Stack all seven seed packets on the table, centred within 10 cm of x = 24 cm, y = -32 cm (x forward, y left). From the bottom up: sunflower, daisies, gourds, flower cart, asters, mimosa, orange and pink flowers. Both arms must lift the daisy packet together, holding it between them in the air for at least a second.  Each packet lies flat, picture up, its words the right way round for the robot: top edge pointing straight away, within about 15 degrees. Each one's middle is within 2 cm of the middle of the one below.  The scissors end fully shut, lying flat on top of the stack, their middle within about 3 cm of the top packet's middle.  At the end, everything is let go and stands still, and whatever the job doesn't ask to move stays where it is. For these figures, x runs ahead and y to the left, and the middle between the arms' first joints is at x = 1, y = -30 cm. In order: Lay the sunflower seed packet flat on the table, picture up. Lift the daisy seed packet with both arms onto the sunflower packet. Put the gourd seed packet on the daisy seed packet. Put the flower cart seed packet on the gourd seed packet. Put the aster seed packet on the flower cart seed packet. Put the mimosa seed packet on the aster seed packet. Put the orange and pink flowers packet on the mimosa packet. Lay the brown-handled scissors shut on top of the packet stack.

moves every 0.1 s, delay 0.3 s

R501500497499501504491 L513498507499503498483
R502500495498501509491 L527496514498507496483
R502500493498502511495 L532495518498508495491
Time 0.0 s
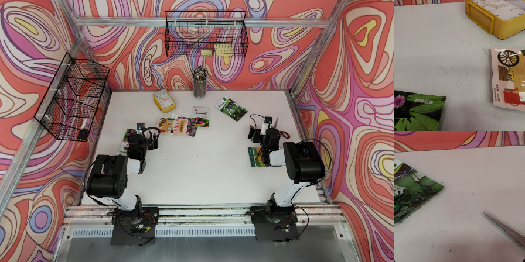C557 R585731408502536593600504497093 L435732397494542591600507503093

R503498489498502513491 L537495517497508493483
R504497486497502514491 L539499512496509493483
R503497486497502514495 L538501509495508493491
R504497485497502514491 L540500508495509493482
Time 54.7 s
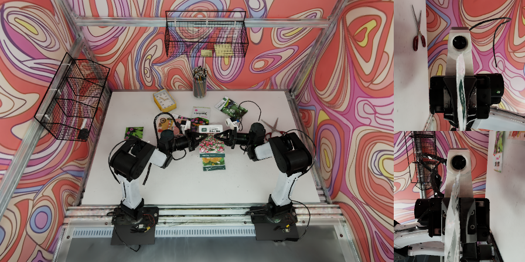C557 R522710379401500510500600499005 L514710381595500533499400501009

R493501497 L483505474499508502500
R493501498 L476505468498509502500
R494501498 L486498468500511501500
R496509499500500497496 L501495474507514506500
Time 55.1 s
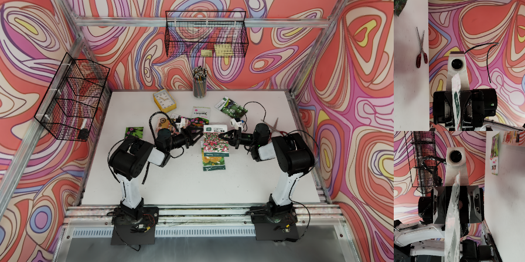C557 R527711380401501513500600498005 L508711386591500542500400501035

R499518501499501493496 L514498478512517512500
R501532502498501490496 L517501484515517517505
R501538501498501489496 L517503489516516519505
R501532502499501491496 L516506488511515516500
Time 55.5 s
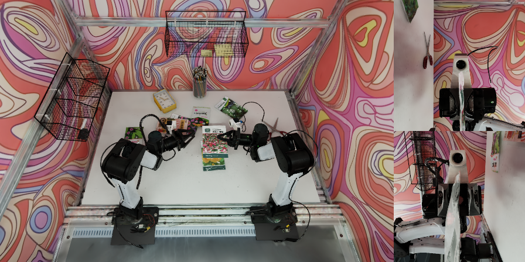C557 R525712379401502511501600498005 L499711384590502544502400499035

R501531502500501491496 L516510486508515515500
R501531502499500492496 L515510484506515513500
R501531503499500492496 L515506484506514512500
R501529503498500493496 L515503484506514510500
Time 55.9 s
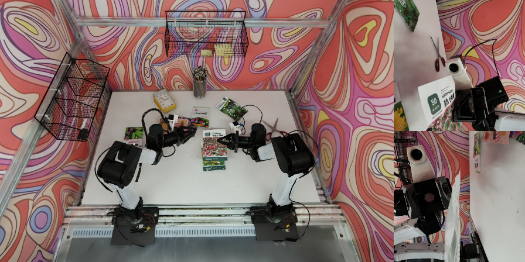C557 R526720379401510513510599497005 L500710387591509541518403483039

R501522504499500495496 L514501483504513507500
R500518504500500495496 L514500483504513507500
R500516504499500495496 L514500482504513507500
R500515504499500495496 L514497483505513507500
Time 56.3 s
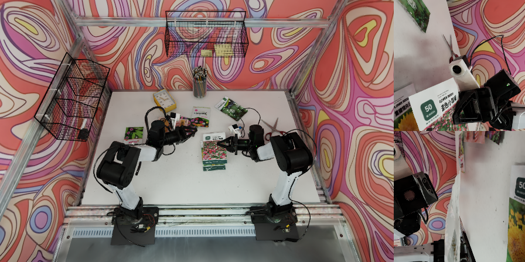C557 R526727378402516513516599496005 L500712388590517539528407475039

R500516503499500494496 L514496484506513507500
R500517503499500494496 L514497484506512507500
R500515502499499495496 L513498483504512506500
R499512502499499497496 L513497482502511503500
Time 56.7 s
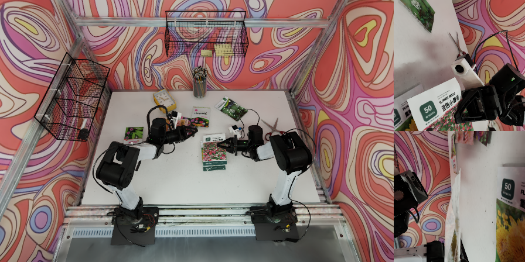C557 R527730378403520513520598496005 L501713389590522538535411470039

R499509502 L513496481500510501500
R499508502 L514495481499510500500
R499506502 L514494482499510500500
R499506502 L514494481499510499500
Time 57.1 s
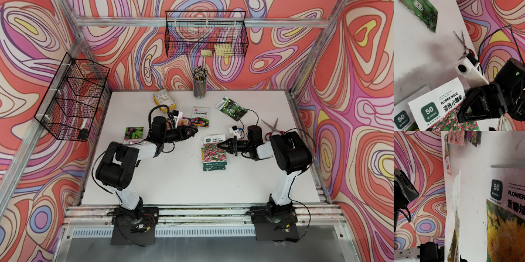C557 R527732378404523513523597496005 L501714389589525537539415465039

R499505502 L513493483499509499500
R499503501 L511495486499508499500
L508498490499506499500
L503500495499503499500
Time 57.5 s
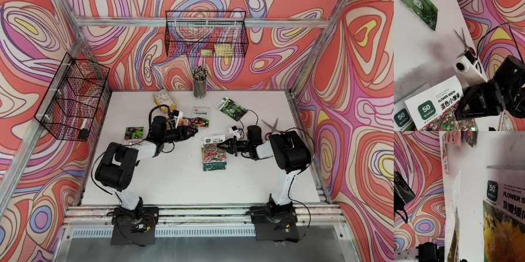C557 R527733379404524513524597496005 L501713388590526536539415464039

L501501498
hold
hold
L500502501
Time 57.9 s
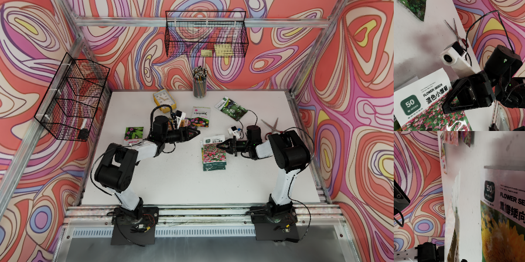C557 R527734379404524512524597495005 L503712385592525530536415462039

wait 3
L499502501
hold
hold
R500508501 L501502502506501506500
R500517501 L503503504513503511500
R500518500 L505503507518504515500
R500513500 L506503510521505517500
R500503500502500494516 L507506512521505519500
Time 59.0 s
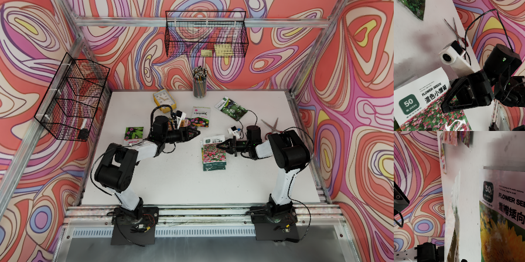C557 R526735379404525512524597495005 L504712385592526529537416460039

R499500500501500487516 L507510513521505520500
R498498500500500482513 L509514514521505521500
R498495499500499479500 L509518514520505522500
R501500497497500477511 L509519516520504522505
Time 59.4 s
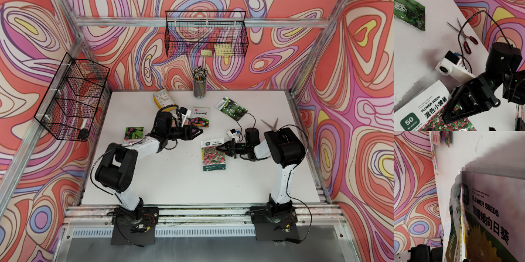C557 R526741379405528511527596493013 L507710388590532531544432442039

R503506493495501475511 L510517518520504522505
R519508489494501481505 L510516520521504522500
R534506488496501488500 L511516521521505522500
R546502487497500494500 L511516521520504522500
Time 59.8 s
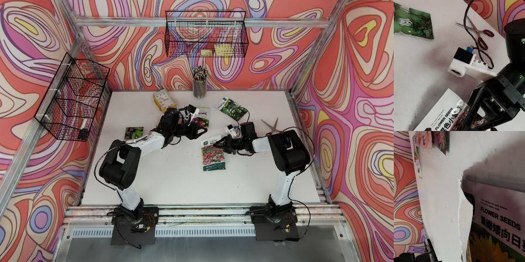C557 R524739381411545511544589495027 L511712392585541533551454427042

R552498489498501497500 L511516520519504521500
R538495487 L506514515515503517500
R528482484499497501500 L507514517515503517500
R523470484500496502500 L508514520517503519500
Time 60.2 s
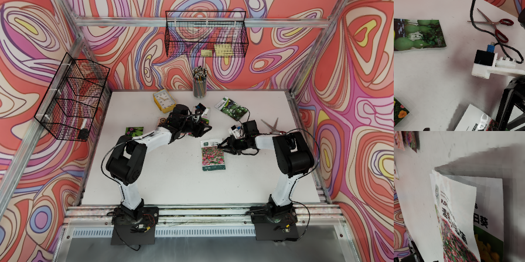C557 R533741380418556511556583491030 L517714398579548538552481417043

R517465496500499502492 L513513523519504520500
R514465509500504502492 L515514522520505521500
R510473521499506502487 L513514522520505521500
R511480527497508501491 L512515523520504521500
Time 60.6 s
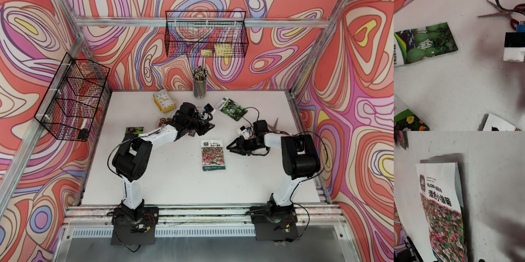C557 R543738378420559511558581490028 L521715403574552544550503413043

R510486522496508501495 L506513517514502517500
R512493525495508501494 L504512516513502516500
R513498527493508500494 L504511516513502516500
R515497533494509500500 L506511517513502515500
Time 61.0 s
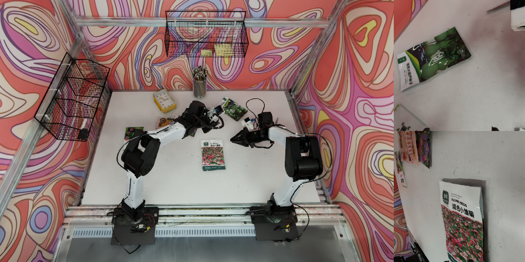C557 R545730387420557517557582492014 L528717409568554550542528414043

R516495537495509500494 L507512515513503515500
R516495536495509500494 L506513513512503515500
R516497538495509500500 L505511515513502515500
R513500526495507500500 L502508512510501512500
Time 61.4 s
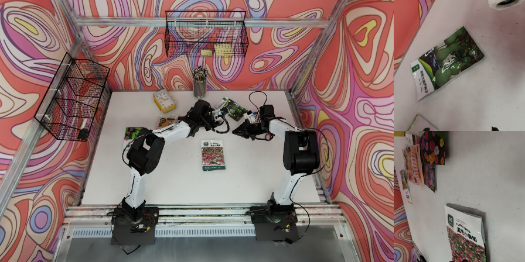C557 R548728398421558521556582487003 L530718413563554556535544418043

R514500526495507500500 L503508512510501512500
R515500529494507500500 L504507513511502512500
R517499537495508500500 L507508514512503513500
R515500529495507500500 L505509511510502511500
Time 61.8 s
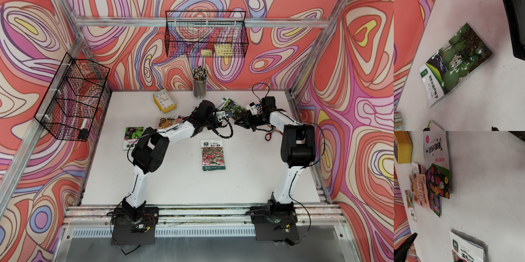C557 R551726410423558526556581484000 L533719416558554560527557423043

R515501527494508500500 L505508511511502511500
R515502529494508500500 L505505513512502511500
R517502537495509500500 L507503516514502512500
R516503526495507500500 L505502513511501509500
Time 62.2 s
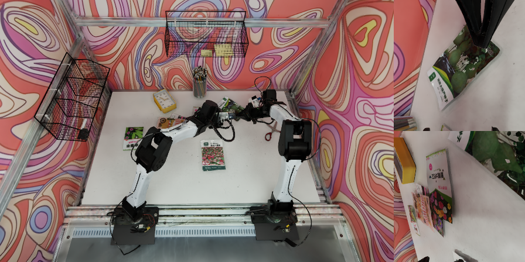C557 R554725422425559530555581481000 L535721419555554564518567428043

R517504526494508500500 L505503512512502510500
R516504528494508500500 L505503513514502511500
R516504533494509500500 L506503514515502512500
R517506530494509500500 L506504513515503512500
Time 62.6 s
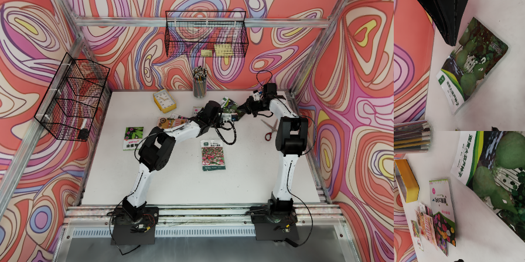C557 R557725433427559534555581477000 L537721421552552568509575435043

R516508523493509500500 L506503512514503512500
R515508518493508500500 L505502511513502511500
R514508514494508501500 L505501511512501509500
R512507508494506501500 L503502508509501507500
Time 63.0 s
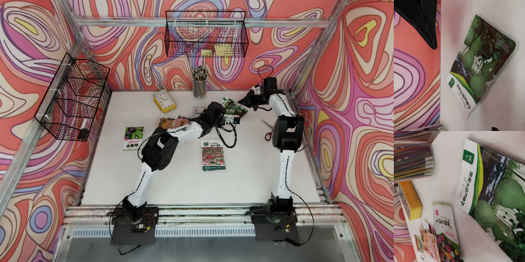C557 R560725445430560539554580474000 L539722423550548572499583445043

R512509506495506501500 L503504507508501507500
R511509506495506500500 L502504507508501507500
R511509507496506500500 L503505507508501507500
R511509508497506500500 L503506506508501507500
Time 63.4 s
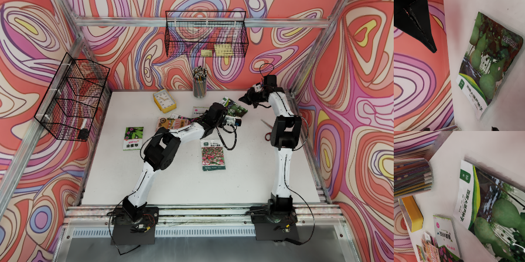C557 R561726450432561541553579470000 L540721425549545575490588453043

R510508508497506500500 L503506506508501507500
R510508509497506500500 L503505506508501507500
R510506508498505500500 L502505506506500505500
R509504505498504501500 L501505505504499503500
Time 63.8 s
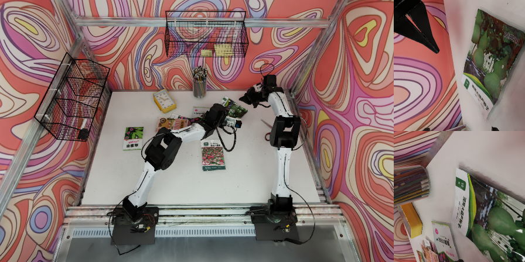C557 R562727452433562542552579467000 L541722426548543577484590460043

R508504502498503501500 L500504505502499502500
R508503501498503501500 L500504504
R508503501499503501500 L500504504
R508503501499503500500 L500504503
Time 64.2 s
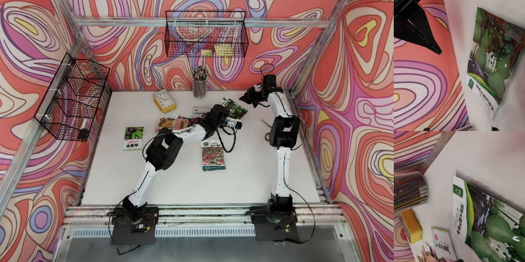C557 R563728454435562543552578465000 L542722426548541578480591464043

R507504501 L500504502
R505504500
R502503499
R500502499 L500498500
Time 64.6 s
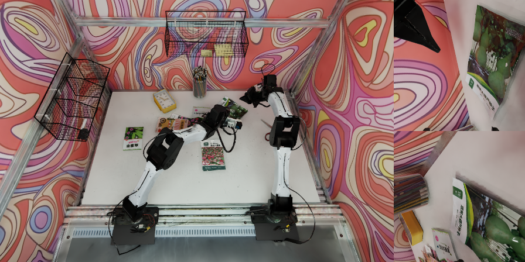C557 R564728454435562544551578464000 L542723427547541579479591465043

hold
hold
hold
hold
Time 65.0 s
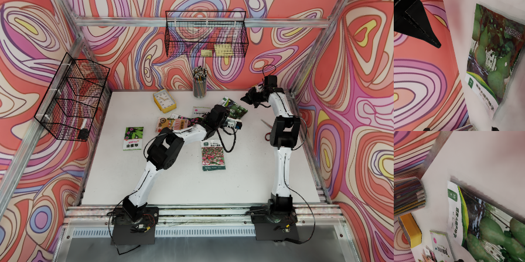C557 R565730454436563544550578462000 L542723427546541579479591465043

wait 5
R493511504 L503513506
R487523508 L506526511
R488523508 L506527511
R486532508 L505533511
R483533507 L504528510
R483530508 L506520512
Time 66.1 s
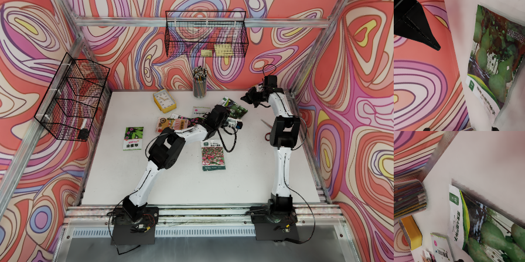C557 R565730456436562546550578464000 L543726429546540579480592466043

R486523507 L505514510
R490517506 L504513508
R494512506 L503513507
R496510505 L502513507
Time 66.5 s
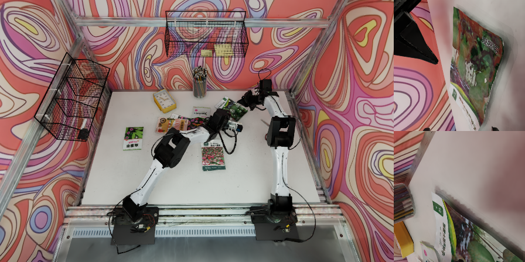C557 R561740457436563544550577462000 L545735431546541579479591465043

R496513503 L501514506
R496518501 L500514505
R496520500 L500512506
R496521499 L500512506
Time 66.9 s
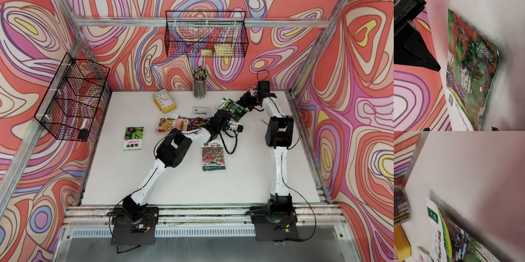C557 R561742458436562546550578463000 L547739432546541579479591465043

R496520499 L500511506
R495516499 L499509505
R496513499 L498507504
R496511499 L498504504
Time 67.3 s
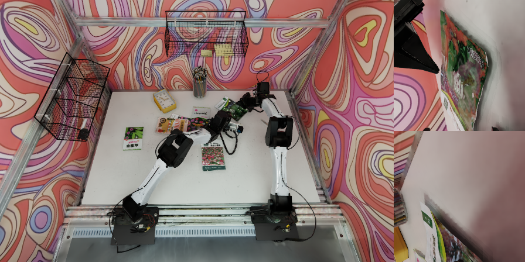C557 R561744459437562546550578463000 L547741433546540579479591465043

R495511498 L497504503
R495510499 L498504503
R496510498 L497505503
R496509498 L497505503
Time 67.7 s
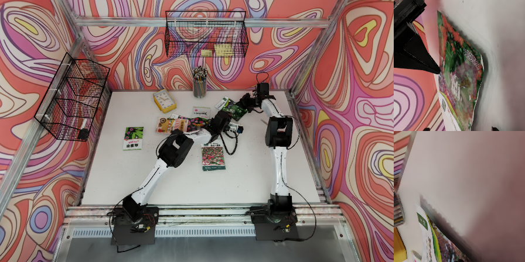C557 R561745459437562546550578463000 L548742434546540579479591465043

R496508498 L497504503
R496508498 L497504502
R497507497 L498504501
R498507497 L498504500
